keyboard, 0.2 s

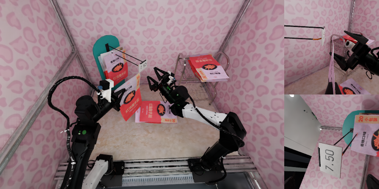R 56 422 522, -63 -47 62, -34 88 32, 93. L -93 414 388, 63 -5 77, 77 -6 -63, 3. Camera 870, 0 75 66, 100 0 0

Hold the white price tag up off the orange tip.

R> f1 L> f1 w1 x2
